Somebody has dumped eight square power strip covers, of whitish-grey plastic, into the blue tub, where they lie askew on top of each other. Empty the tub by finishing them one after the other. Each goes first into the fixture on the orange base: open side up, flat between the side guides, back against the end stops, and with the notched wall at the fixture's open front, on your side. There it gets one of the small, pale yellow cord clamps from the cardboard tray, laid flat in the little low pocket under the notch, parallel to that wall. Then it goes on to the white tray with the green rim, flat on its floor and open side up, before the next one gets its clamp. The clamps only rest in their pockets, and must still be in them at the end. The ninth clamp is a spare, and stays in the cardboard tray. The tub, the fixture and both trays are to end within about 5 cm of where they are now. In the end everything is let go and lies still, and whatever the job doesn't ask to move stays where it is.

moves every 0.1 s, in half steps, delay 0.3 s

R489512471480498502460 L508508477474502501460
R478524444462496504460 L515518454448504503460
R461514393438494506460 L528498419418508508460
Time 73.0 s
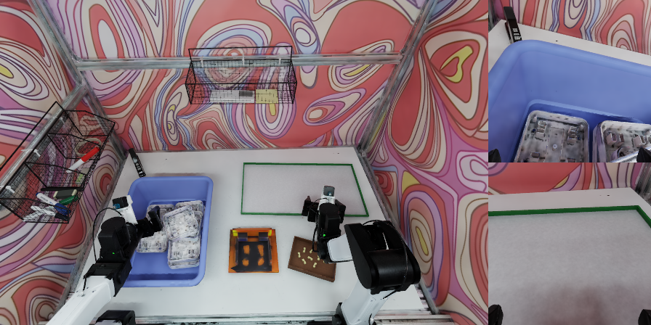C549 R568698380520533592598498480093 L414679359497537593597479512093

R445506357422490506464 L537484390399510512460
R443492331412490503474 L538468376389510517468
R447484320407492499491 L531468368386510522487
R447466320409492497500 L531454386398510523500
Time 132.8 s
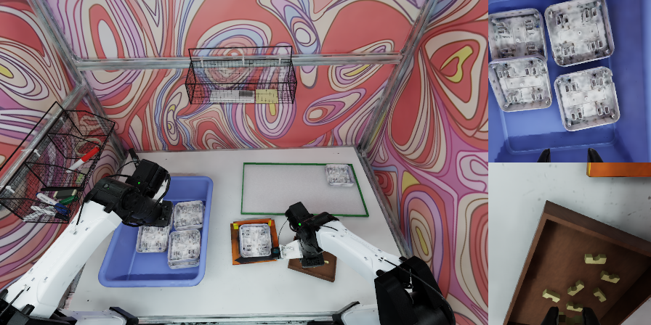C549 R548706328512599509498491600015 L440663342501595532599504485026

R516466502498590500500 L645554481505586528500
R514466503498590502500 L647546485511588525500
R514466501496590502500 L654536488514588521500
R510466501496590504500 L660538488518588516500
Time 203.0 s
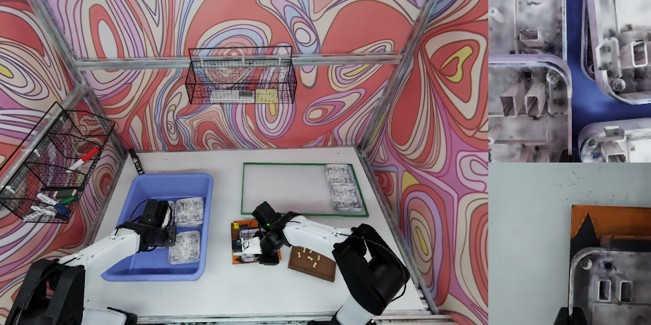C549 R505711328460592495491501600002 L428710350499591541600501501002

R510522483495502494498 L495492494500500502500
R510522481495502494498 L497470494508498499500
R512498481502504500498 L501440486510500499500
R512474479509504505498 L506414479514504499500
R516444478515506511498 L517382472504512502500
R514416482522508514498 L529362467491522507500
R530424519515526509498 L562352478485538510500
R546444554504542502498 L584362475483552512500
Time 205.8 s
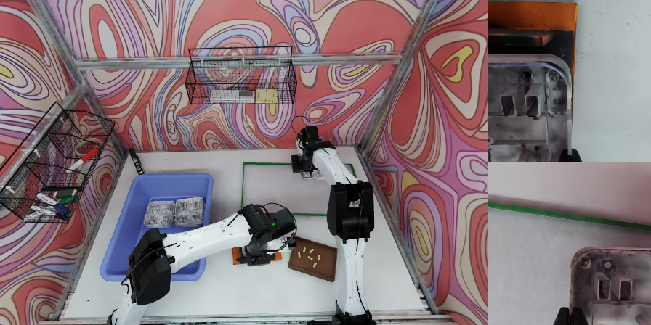C549 R553698419495588547600502505002 L506696327499599513511513401002

R510508501499508494498 L503510490496504502500
R511504505501506494498 L501508492
R511506505501506494498 L501506492
R511506505501506494498 L501506492
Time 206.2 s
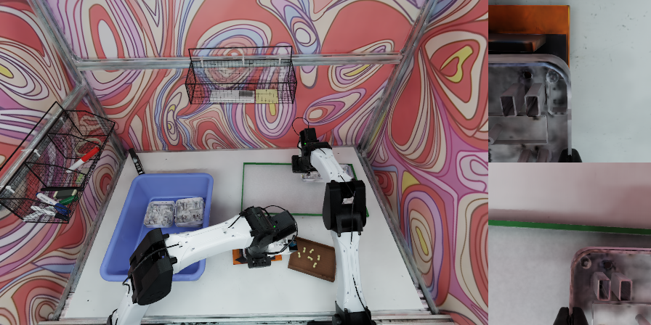C549 R555705422498590544600503499002 L506698326499599513509513401002

R508504503501506494498 L501506492
R506506503 L501506494
R502504504 L500504496
R500504504
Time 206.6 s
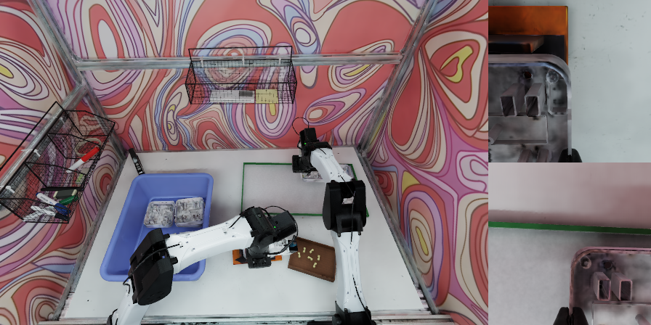C549 R556705422500590544600501497002 L506698326498599512508512401002

R498506502
R498504502
hold
hold
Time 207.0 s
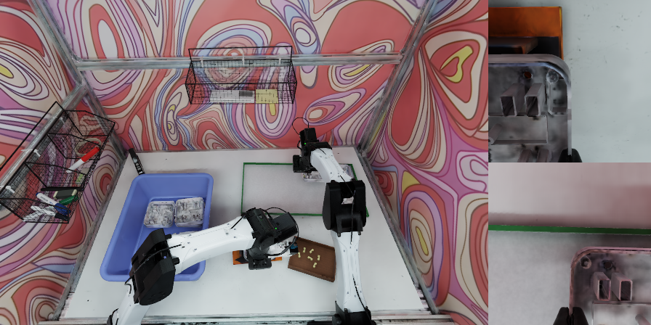C549 R557706422503590544600499496002 L507699325498599512507512401002

hold
R498518498496498500498 L485488493498500502500
R498538496490498501498 L471478487499500506500
R499548494488498501498 L466478485
R499546490488498501498 L468478485
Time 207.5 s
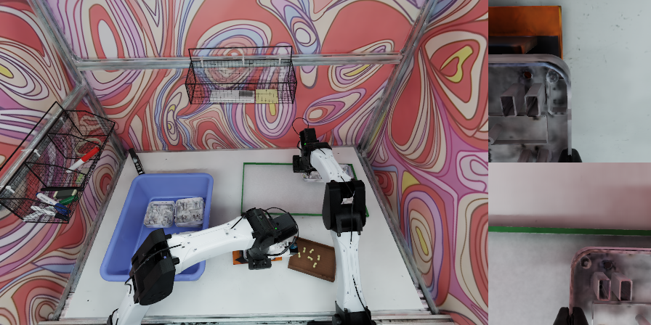C549 R557706423503590544600499495002 L506699325498599511507512401002

R497534486490498501498 L485484493500500498500
R495522486492498501498 L502492500
R497520488492498501498 L513500507503500494500
R497520488492498501498 L519510510505500493500
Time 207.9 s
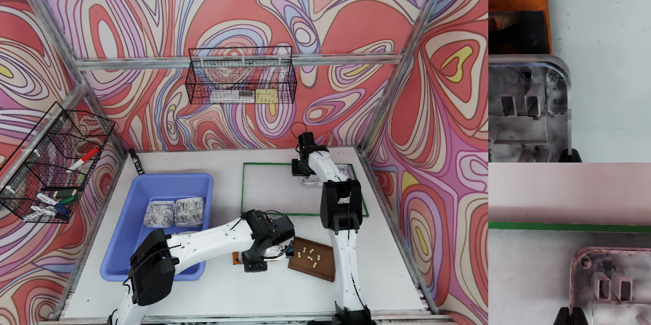C549 R556713423503591541600499496002 L502700323492599509507509401002

R499520488492498501517 L517512510503500494500
R499520488492498501517 L513516509
R497512490494498501512 L509514505
R497500490 L504510504
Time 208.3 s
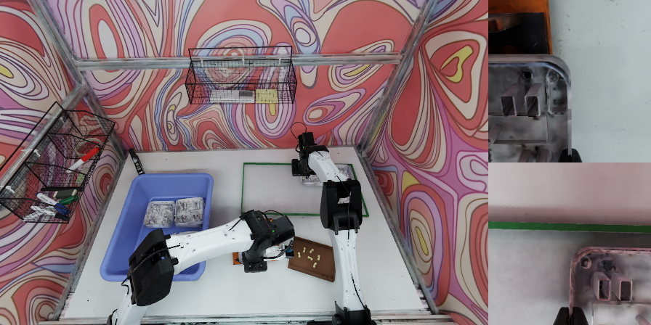C549 R556713423503591541600499496005 L503700323494599510507510401002

R497470494502498502500 L504506504
R498444498508500501500 L502506504
R500416496512506503500 L502506504
R504386496517512504500 L502506504
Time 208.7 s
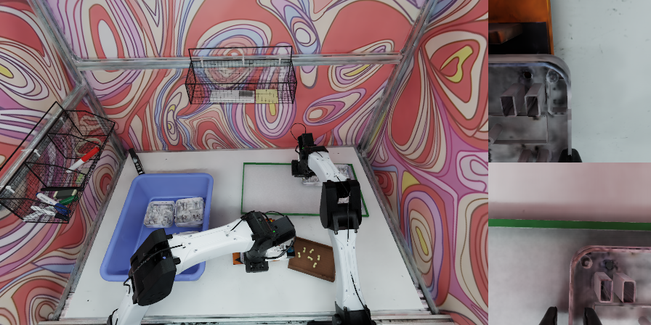C549 R556714423503592540600499496017 L504702324495599510507510401002

R510392461509536507510 L502504502
R512414424495556511510
R510452378480574516506
R501480355472584519500
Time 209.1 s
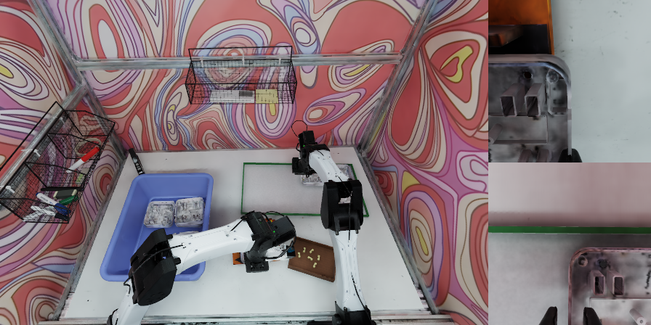C549 R557706423504589545600501490021 L504702324495599510507511401002

R494492342468588523500
R492486344471588527500
R495478350477588530500
R497476352481588534500
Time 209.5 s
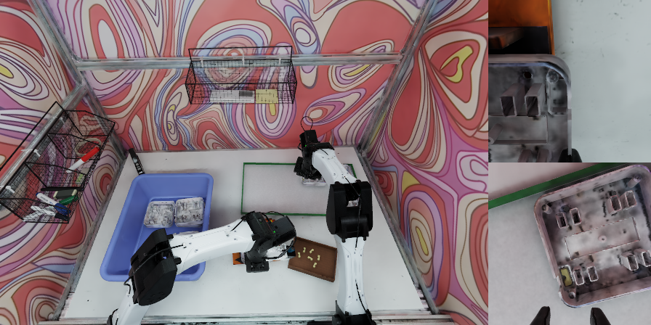C549 R558703406511595531589505455027 L504702324496599510507511401002

R493478354484588538500
R492482358486588542500
R492484360490588543500
R496486362493588545500
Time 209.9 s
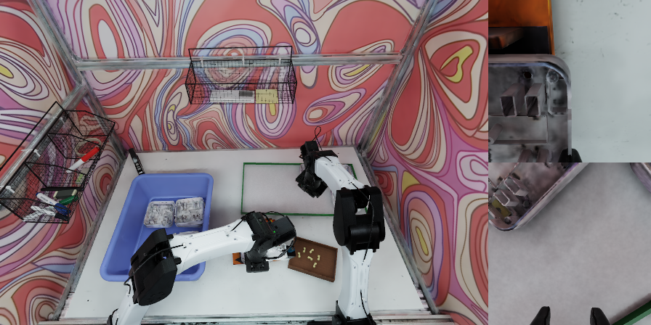C549 R558702385508598517562509422027 L504702324496599510507511401002

R497486368499588544500
R497488374505588546500
R497502374508582541500
R499514373510578539500
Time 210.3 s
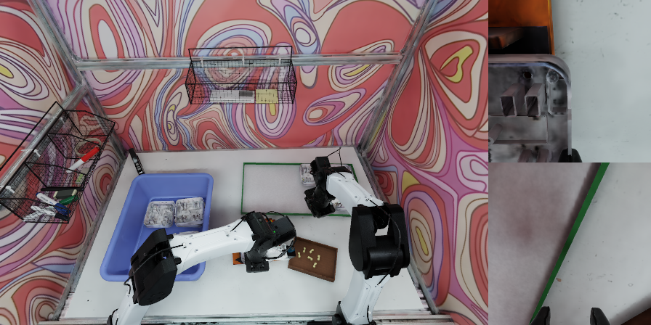C549 R559702363495599512522513403027 L504702324496599510507511401002

R501524387507558529500
R502530403502540520500
R498522444499522512500
R495512468499510508500
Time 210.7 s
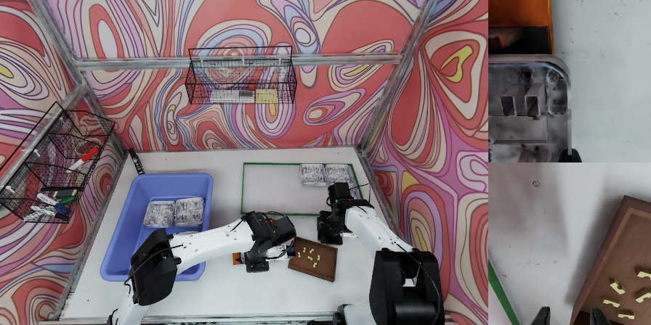C549 R561704341485597520480516403027 L504702324496599510507511401002

R494502484499504506500
R494502484
R494502481
R494502481
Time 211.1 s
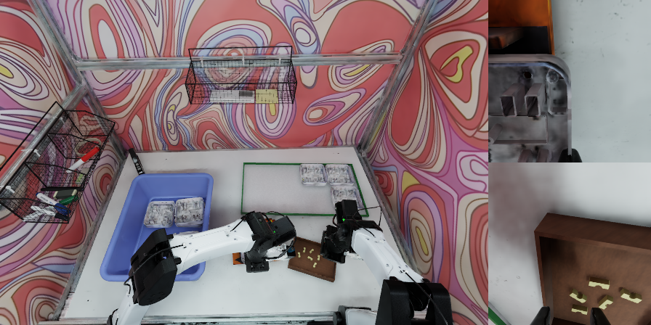C549 R562707336484596522472517405027 L504702324496599510507511401002

R496502482
R497502486
R499502488
R499502490
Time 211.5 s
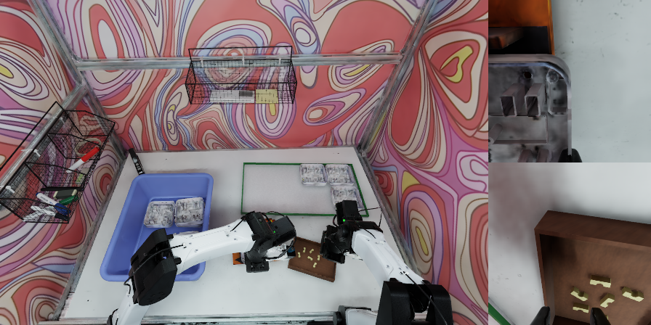C549 R561706336483596523471517406027 L504702324496599510507511401002

R499502494
hold
hold
hold
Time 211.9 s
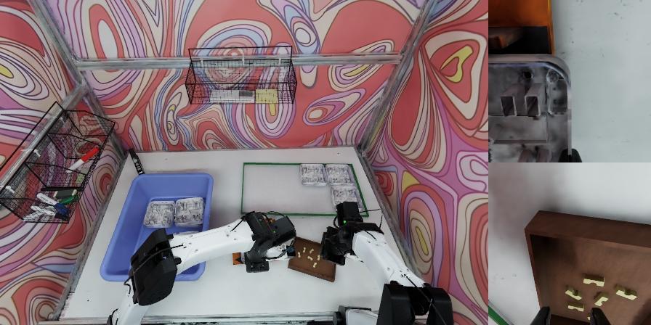C549 R561707335482596522471516406027 L504702324496599510507511401002

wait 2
R498512496494500501500 L517500504501500494500
R495524492486502501500 L533498509503502486500
R495536486478502502500 L535494510502502482500
R496544484474502501500 L533490511502502478500
R497538486478500500500 L529494511498502478500
R497532488482500500500 L531498511495504474500
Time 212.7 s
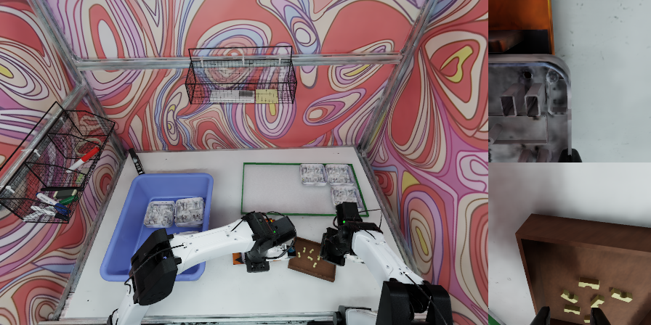C549 R561709333482597517470511405027 L505702324497599510507511401002

R497518494488500501500 L528496515493504473500
R496510498494500501500 L524498518493504471500
R496504502 L516496518493502473500
R498502504 L508506521494502477500
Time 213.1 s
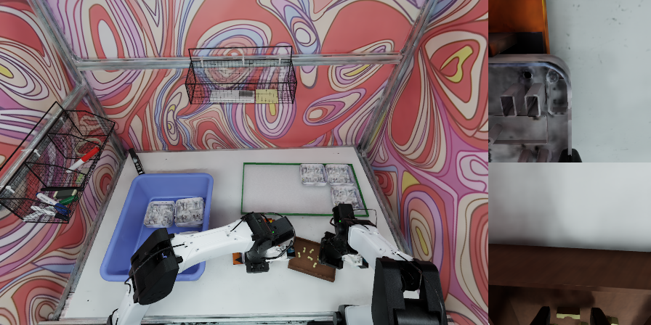C549 R561715331481598506469500405027 L505705324499600507507507400002

R498502504 L502518520494500484500
R498502504 L498528520497500492500
R498502504 L502516516
R498500504 L503508510
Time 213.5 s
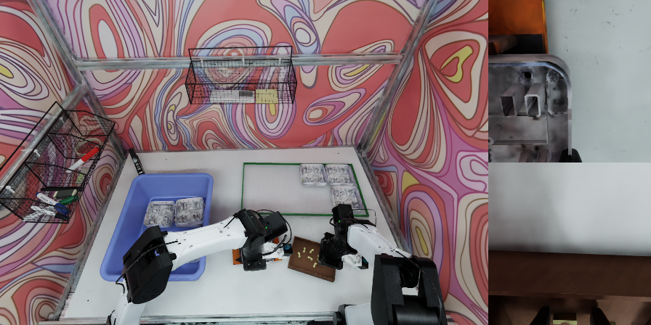C549 R561715330481598506469499405027 L505706325507600502508502400002

R499498506 L503504508
R499498506 L503502508
R498498504 L503502508
R500498504 L503502508
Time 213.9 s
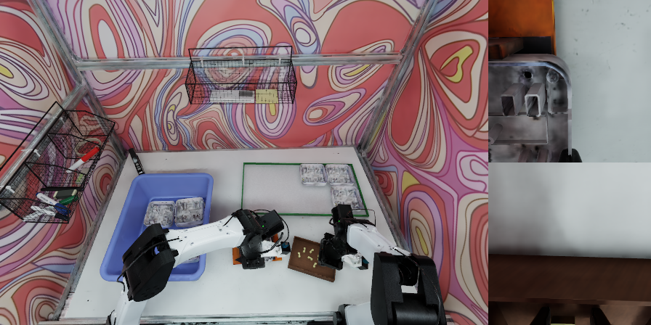C549 R561716330481598505469498405027 L504707326508600502508501400002

L503502506
L500500504
hold
hold
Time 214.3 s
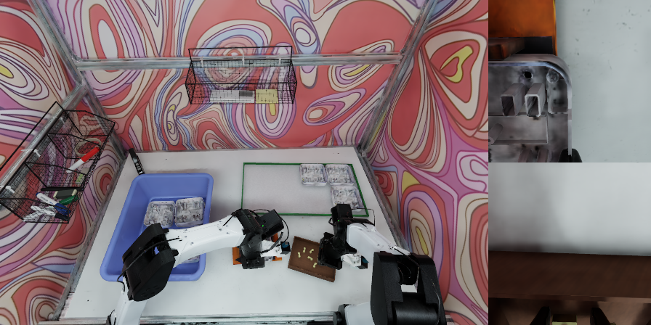C549 R561715331481598505469499405027 L504708326509600502508501400002

hold
L501504512502498500500
L503508526506498499500
L501512534508498499500
L502510536508498499500
L501504528506498499500
L501502526506498499500
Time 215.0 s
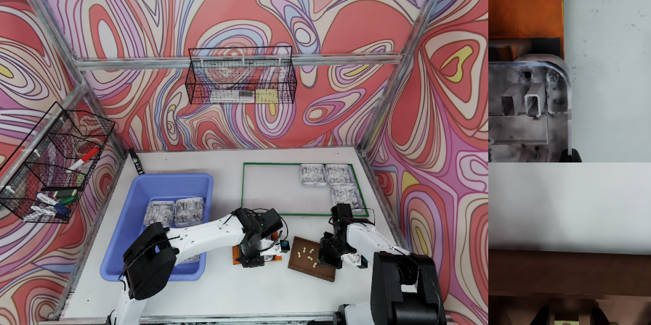C549 R561715331481598505469499405027 L504709329509600502508501400002

R500502496498500500493 L500502522504498500500
R499506494496500500493 L500502516502498502500
R499506494496500500491 L499504506498500502514
R499506494496500500495 L498506496494500503508
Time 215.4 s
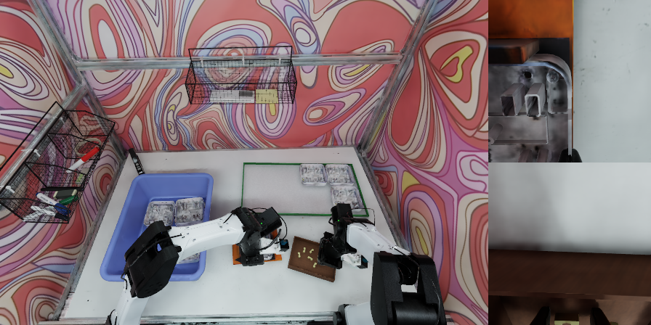C549 R561715331481598505469499405024 L504710329509600501508501400002

R499504494496500500492 L500502500498500502515
R499504494496500500494 L506494501502500500509
R500484498506498499495 L506488501502500498507
R500464504516496498495 L508486501
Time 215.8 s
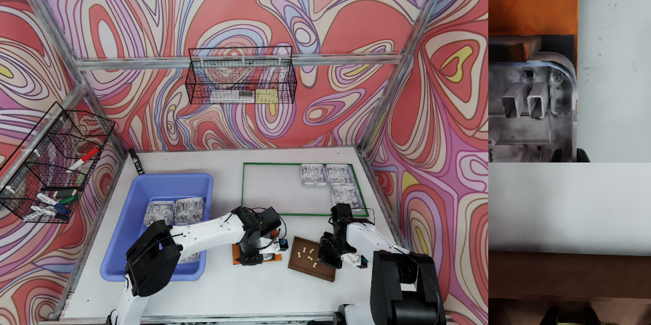C549 R561716331481598505469499405016 L504711330508600501509500400012

R491434507524482498500 L508462501505500491500
R483414508528468497506 L510438503509500487500
R462428502518442496500 L503404506512490483500
R447448495507424493500 L495374507514482478500
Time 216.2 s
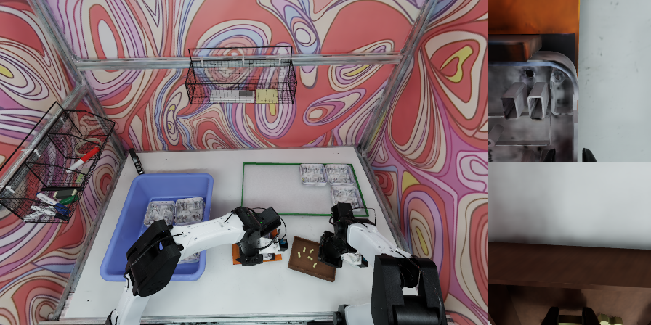C549 R561711333481598512470505405015 L503711330508600501509500400019

R437474490497414490500 L453360513512458481493
R435488489495410490500 L412366521507434487493
R437498490497410488500 L372392527503418492500
R437500490499410488500 L356412527501410494500
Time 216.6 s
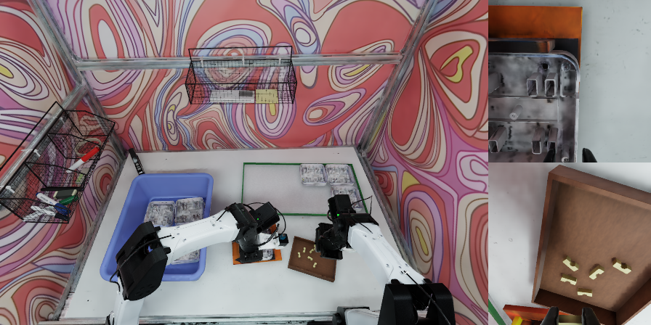C549 R553701335479597515501515401015 L503698331517598507514504401017

R437500490499410488500 L347428522502408496500
R439500494501410488500 L351432519504408496500
R443500496503410488500 L353432521506408495500
R445502494503410488500 L351434519506410497500
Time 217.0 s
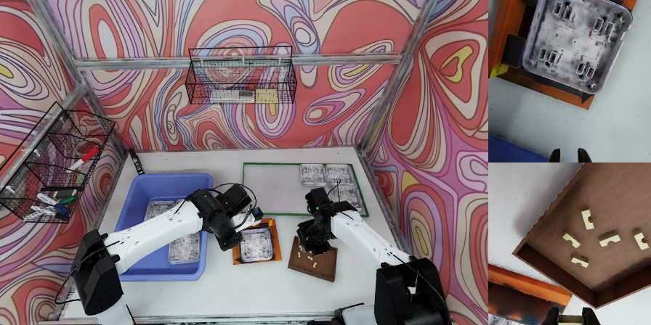C549 R540701335479598503545512412015 L482683336517598514554503416013

R447502495505408487500 L351434519506410497500
R445502496505408487500 L351436517506412497500
R445502496507408487500 L355438517508416499500
R445502498507408487500 L361436518510418499500
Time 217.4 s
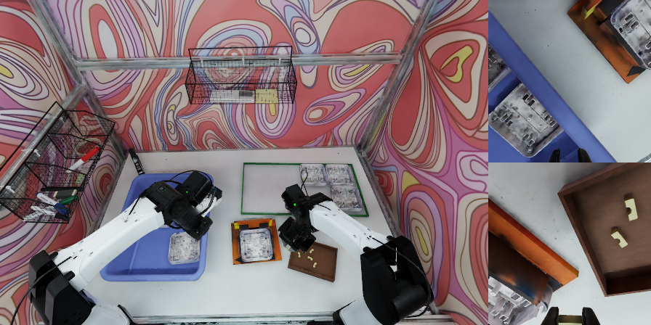C549 R528701335483598496580511440015 L459674341512597523586502449013

R447506497507414489500 L394438521514436499500
R451508497507422489500 L420438522518454498500
R465520495501442488500 L457454510514474499500
R475530492495460486500 L478464504512486499500
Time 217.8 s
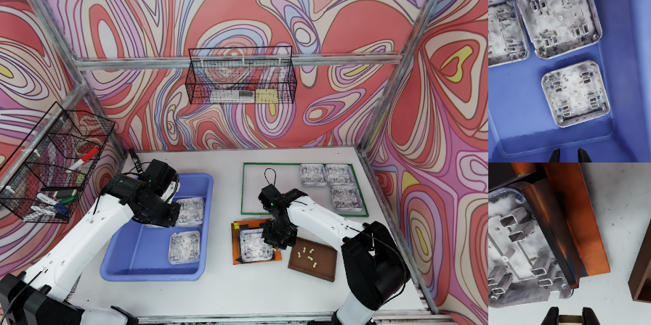C549 R517701335489599493598509481015 L437667345502596527599501489013

R493526495495478488500 L492470499510492501500
R504516496497488492500 L494470501510494501500
R508502497500492496500 L494470501510496501500
R508500497500494496500 L494470501510496501500
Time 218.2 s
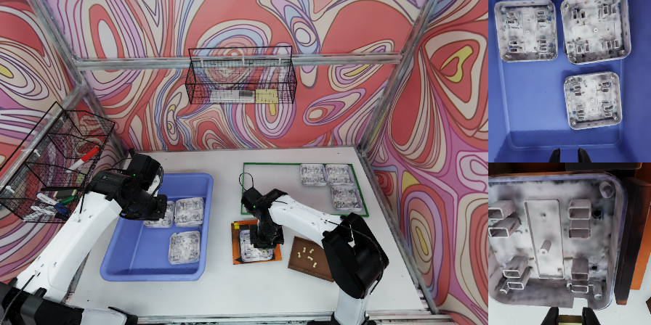C549 R510705334495599490600505504015 L432665347500596529600501498013

R506500497500494496500 L494476501510496501500
R508500497500494496500 L496484498506498501500
R506500497 L498494500
R504500498
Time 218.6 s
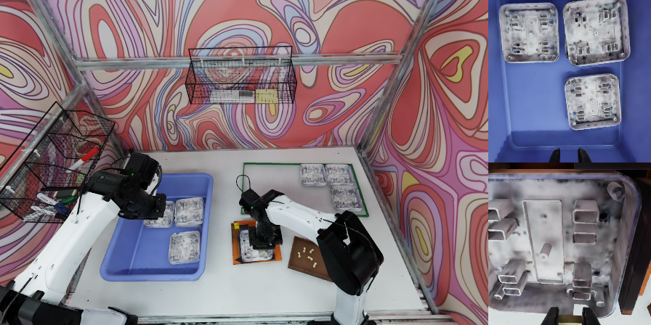C549 R511705334496599490600505506015 L431662347499595532600501499013

hold
L502504502
L502504502
L502504502
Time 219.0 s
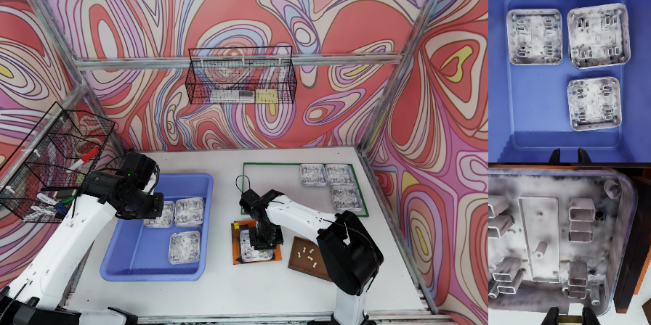C549 R511705334497599490600503508015 L431661347498594534600502500013

L502504502
L500504502
hold
hold
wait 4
